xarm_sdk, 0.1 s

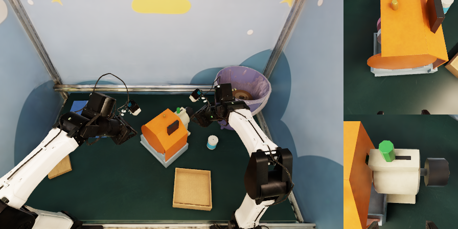R 429 -166 203, 45 53 -72, 73 -68 -4, 41. L 307 97 263, 44 -50 -74, -75 -66 0, 33. Camera -133 -43 882, 64 -2 -76, 0 -100 2
right.set_servo_cartesian([429.1, -166.3, 202.7, -176.7, -43.9, 44.5])
right.set_gripper_position(376)
left.set_servo_cartesian([307.3, 97.2, 263.3, -179.8, -41.9, -49.0])
left.set_gripper_position(302)

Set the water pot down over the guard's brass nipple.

right.set_servo_cartesian([419.3, -201.0, 194.0, -177.9, -47.7, 37.8])
right.set_gripper_position(429)
left.set_servo_cartesian([307.2, 97.2, 263.3, -179.7, -42.0, -49.2])
left.set_gripper_position(314)
